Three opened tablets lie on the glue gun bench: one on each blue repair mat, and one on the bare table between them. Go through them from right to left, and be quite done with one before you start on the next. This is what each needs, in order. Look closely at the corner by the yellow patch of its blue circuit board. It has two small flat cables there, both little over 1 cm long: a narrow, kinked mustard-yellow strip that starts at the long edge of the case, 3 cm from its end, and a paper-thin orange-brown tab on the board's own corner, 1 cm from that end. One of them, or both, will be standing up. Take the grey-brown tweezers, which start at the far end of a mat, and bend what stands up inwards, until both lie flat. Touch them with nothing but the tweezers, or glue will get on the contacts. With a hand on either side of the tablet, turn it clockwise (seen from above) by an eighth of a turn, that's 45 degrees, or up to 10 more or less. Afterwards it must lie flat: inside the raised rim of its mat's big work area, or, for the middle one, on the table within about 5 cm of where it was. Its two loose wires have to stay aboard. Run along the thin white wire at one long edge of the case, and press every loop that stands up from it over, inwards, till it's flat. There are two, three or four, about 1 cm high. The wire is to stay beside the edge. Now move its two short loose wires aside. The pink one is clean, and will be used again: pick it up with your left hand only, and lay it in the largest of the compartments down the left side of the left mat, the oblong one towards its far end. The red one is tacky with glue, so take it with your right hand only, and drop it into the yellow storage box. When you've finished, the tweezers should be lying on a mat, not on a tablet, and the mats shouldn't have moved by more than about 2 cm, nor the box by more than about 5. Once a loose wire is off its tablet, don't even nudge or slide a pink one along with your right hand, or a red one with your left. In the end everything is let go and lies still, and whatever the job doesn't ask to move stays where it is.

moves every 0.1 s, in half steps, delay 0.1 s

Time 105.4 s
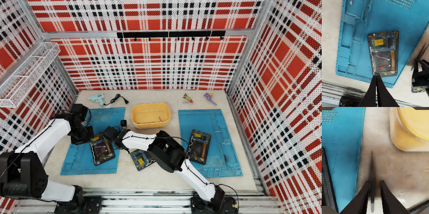C549 R449713373493583555599500512022 L403691358494599515595501531000

R580392488498484527505 L613542462490492486500
R616420480486474531508 L643550452488488481500
R628442483479468534505 L653552451488482478500
R629466474475462534507 L653556451486478477500
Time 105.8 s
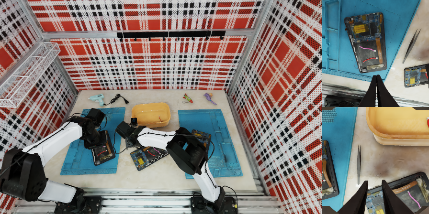C549 R465704367483588545598510518030 L421696352499599512596498529000

R621476464472456534505 L650562451483476478500
R612484459473452533507 L624564459484476481500
R610488455474450531505 L603566467485478482500
R590504457478454524505 L567556478490480486500
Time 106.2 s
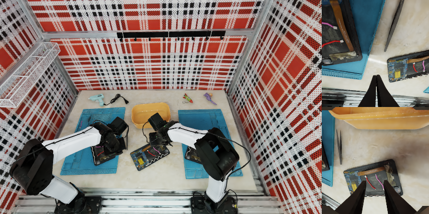C549 R491704362466591522592528526038 L444704345508599507594491533000

R572522455482458517500 L543546484492484490500
R542524462492466514500 L522530490494488494500
R522522471496474510500 L511522490492494498500
R507512485503482507500 L505518489493496500500
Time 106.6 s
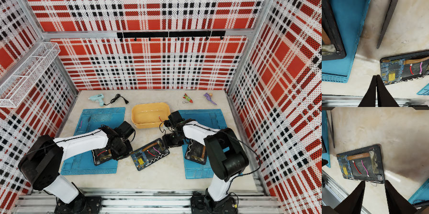C549 R504707357455589504585541534042 L451708345512599506591487540000

R502506497505488503500 L501518487493498500500
R501508498506492501500 L501516487493500500500
R503508499504496500500 L499516486492500502500
R504508500 L499516486492500502500
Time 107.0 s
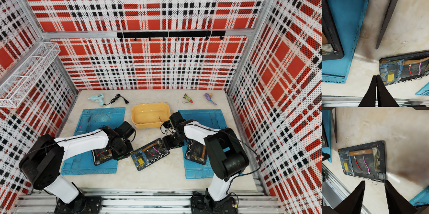C549 R503707356453588502582543539042 L452709344512599505590487541000

R506508501 L497512489494500501500
R505506503 L497506493
R503502507 L499500497
R500500507
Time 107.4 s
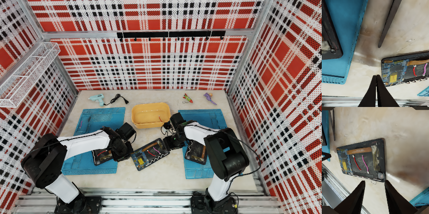C549 R504708355453588502582542539042 L451711343512599503590488541000

R501498506
hold
hold
hold
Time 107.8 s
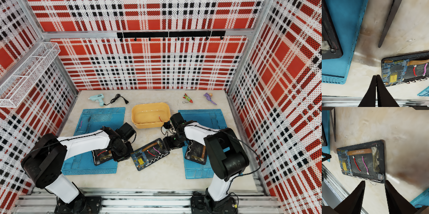C549 R504708356453588503581542540042 L452711343512599503590488541000

R501502503 L504500500
R500506504499500497500 L508504498499500502500
R499514506496502495500 L511514497496500502500
R498524508494502494500 L511522497494500506500
R496528507493502493500 L509528501493498507500
R494524510494502494500 L510524506494498506500
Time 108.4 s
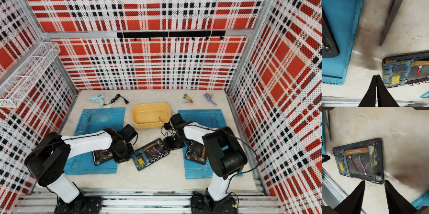C549 R504711356455589501582541539042 L452714341510600500591491541000

R492512514 L510514514
R492506514 L509508515501500503500
R491500511 L510502514
R491498511 L509500512
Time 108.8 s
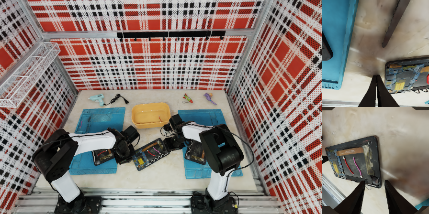C549 R505714356457590499583540538042 L453717341507600497591495541000

R492498509 L505500510
R493498507 L504500509
R493498507 L504500509
R494498506 L504500509
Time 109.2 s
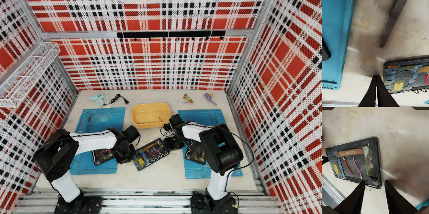C549 R504714357457590500584540537042 L453717341507600497591495541000

R493498503 L502500508
R496500500 L500500504
hold
hold
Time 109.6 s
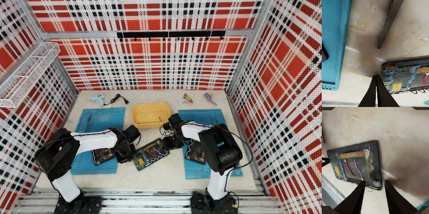C549 R504714357457590500584540537042 L454717342507600497591495541000

hold
hold
hold
hold
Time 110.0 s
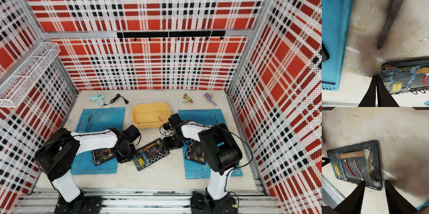C549 R504714357457590500584540537042 L454717342507600498591495541000

R499504497497500498500 L499504502
R499506497 L499506502
R496510495 L502512501497500501500
R494512494495500497500 L503516502496500502500
R492510490 L504516505
R491510488497502498500 L504516505
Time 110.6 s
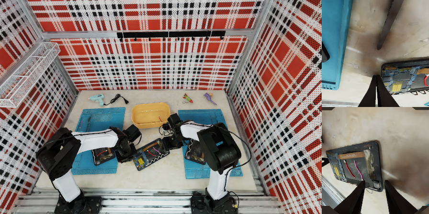C549 R502714358457590499584540537042 L454717343505600497591497541000

R495510478497508498500 L503516511498496499500
R498508473497516501500 L501516517
R500510462497522501500 L499514525498492499500
R502508454497528501500 L497516531498492499500
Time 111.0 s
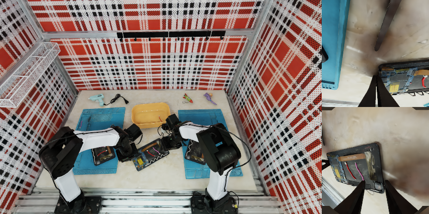C549 R501714357457590504586539533042 L454717343504600495591498542000

R500508451496532500500 L496516537499490497500
R499508448494534501500 L496516540500490496500
R495508450494536501500 L500516542502490497500
R495508450493536503500 L503516544502490497500
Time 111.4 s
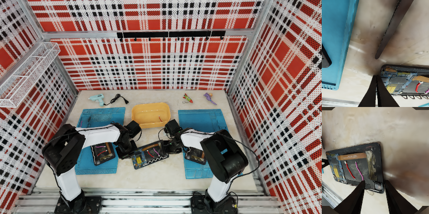C549 R502714352459591512590538520042 L453717348504600493588500547000

R492508453493536503500 L508516545502490497500
R492508453493536503500 L509516546503490495500
R488508455495536504500 L514516546503490495500
R486508454494536506500 L518516544504490493500
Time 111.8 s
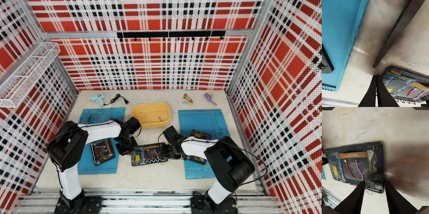C549 R501715348463591519593537507042 L452717352503600492586502550000

R486508458496536507500 L522516544502490492500
R485508460496536507500 L524516541502490492500
R484508462497536505500 L528516538501490491500
R484508464497534505500 L529516532500492493500
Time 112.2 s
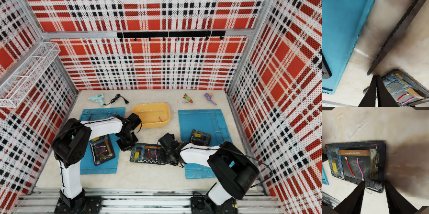C549 R499714343467590527593537492042 L452717359501600494584502555000

R488508469496528507500 L527516524498494492500
R493508477496524507500 L525516513496496491500
R494508482496514507500 L521518504496496491500
R498508485496508507500 L518518497496498491500
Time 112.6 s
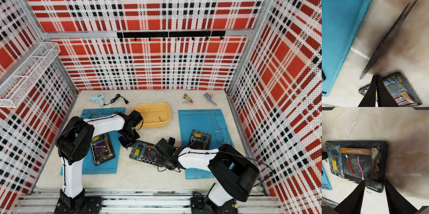C549 R497714340470590532591537480042 L454717363501600496582502557000

R498508485495504504500 L519516495495498490500
R498508485497500505500 L518518494495500490500
R498508485497500505500 L518518494495500490500
R498508485495498504500 L518516494495500490500
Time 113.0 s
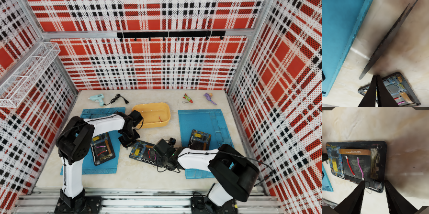C549 R497714340471590533590537477042 L454717363501600496581502558000

R499508486495498504500 L519516495495500490500
R498508485495498504500 L518518494495500490500
R499508486495498504500 L514516497495500490500
R501506487495498504500 L511516497495500490500
R506504490495498504500 L503512499495500490500
R511502490495498504500 L497510501496500491500
R514492492499498506500 L492498502497502489500
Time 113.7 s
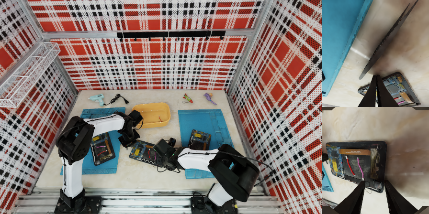C549 R497714340471590532590538477042 L454717363502600495581501558000

R515482491500498507500 L487486502502502489500
R516462493507498511500 L488466497507502488500
R514446499512498515500 L489444495511504486500
R503444502510498511500 L484430492517516487514
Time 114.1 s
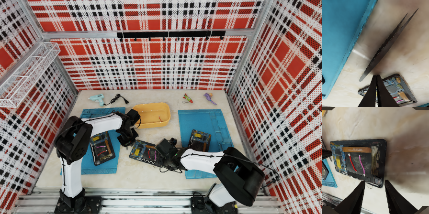C549 R497711339466588532588542477042 L453716365505600497581498559000

R492454502507498504500 L477424491521528489506
R464476506491498488486 L456436475524552499500
R436484512480500478486 L440446468526574507500
R415496516469502467479 L426452464530590512511
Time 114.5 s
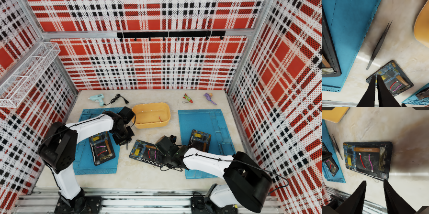C549 R491704340466589530588542479029 L447705362509599507590489542003

R420506512464504459486 L424452467535598512511
R439516504462506458485 L426466471537600509511
R457524497462506458491 L434480473539600505506
R487526487468506464495 L454496483533584504505
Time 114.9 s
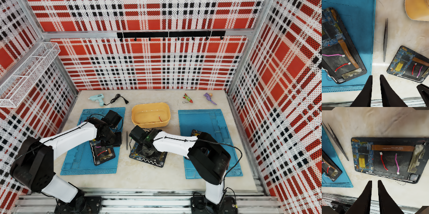C549 R474704345478596517593526475009 L436700356508598517600491503016

R503524480476504471500 L473502490526568500500
R520514475482502480500 L496500502519546495500
R522506480490502486500 L506496506513530494500
R517502487494502491500 L510492506511518493500
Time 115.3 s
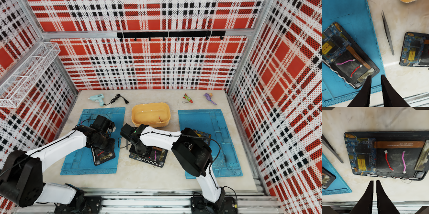C549 R471707345490599507595512471005 L429701353511597523597495475020

R512500491496502495500 L511492505510512492500
R509500494 L511492502507508493500
R508500495 L509492501505506491500
R507500497 L507492500504504493500
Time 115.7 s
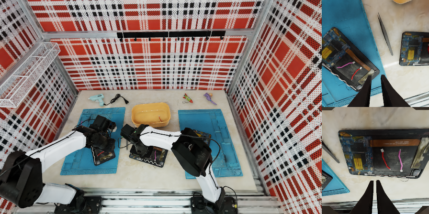C549 R472707344492599506595510471005 L430701354512596524595495469020

R504500498 L504496500503502495500
hold
hold
hold
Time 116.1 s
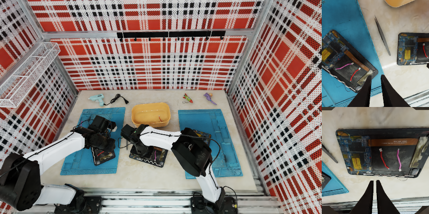C549 R473707343493600505595508470005 L431700354516595526594493468020

hold
R500504500498500499500
R501510498
R503522499496500495500
R503534499495500492500
R504542500495500490500
R502540504494500491500
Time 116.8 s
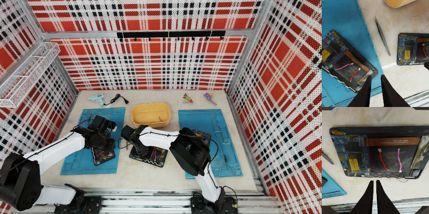C549 R473711342496600502595504470005 L431700354516595526594493468020

R500532507495500492500
R499530509497500493500
R502526508497500493500
R504522505497500493500
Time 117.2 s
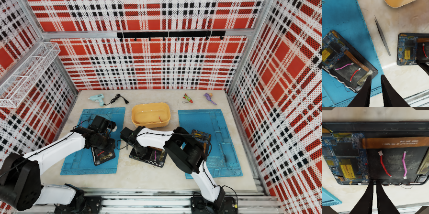C549 R473715343499600501595501470005 L431700354516595526594493468020

R505508503499500497500
R505492503503500502500
R513478498506500506500
R520464494508500510500
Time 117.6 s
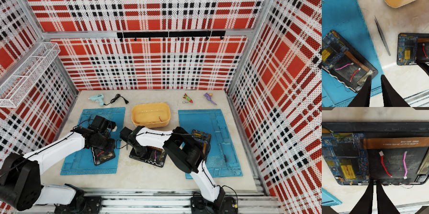C549 R473715343499600500595501470005 L431700354516595526594493468020

R531470488506500509500
R530478493506500509500
R520498503502500504500
R512514507500500500500
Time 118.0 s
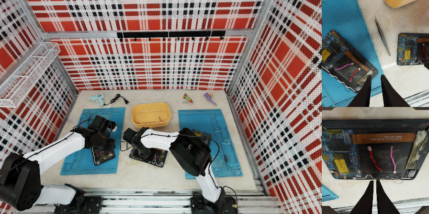C549 R478713339498600501595502470005 L431700354516595526594493468020

R504522512499500497500
R504532512497500493500
R504534512497500493500
R502526513
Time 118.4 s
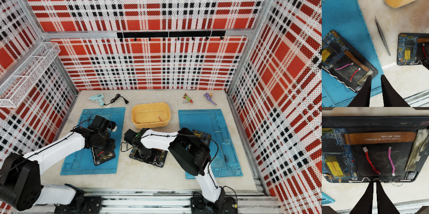C549 R478715340500600500595500470005 L431700354516595526594493468020

R505508510500500500500
R506494509503500502500
R512480503506498506500
R519464500510498511500
